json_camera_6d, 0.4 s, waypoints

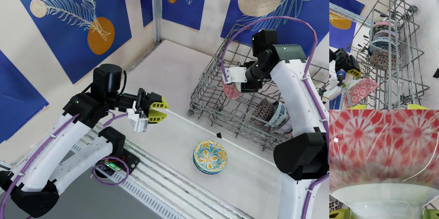R 310 -107 699, 7 12 99, -1 -99 12, 45. L 1 5 544, 97 21 13, -24 86 44, 24. Camera 707, -1 -58 -82
{"right": {"position": [0.310, -0.107, 0.699], "rotation": [-0.998, 0.013, 0.067, -0.005, -0.993, 0.121], "gripper": 0.045}, "left": {"position": [0.001, 0.005, 0.544], "rotation": [0.025, 0.459, -0.888, -0.244, 0.864, 0.440], "gripper": 0.024}}

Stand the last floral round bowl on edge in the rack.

{"right": {"position": [0.312, -0.084, 0.728], "rotation": [-0.994, -0.072, 0.082, 0.087, -0.975, 0.205], "gripper": 0.000}, "left": {"position": [0.001, 0.005, 0.544], "rotation": [0.026, 0.459, -0.888, -0.245, 0.864, 0.440], "gripper": 0.024}}
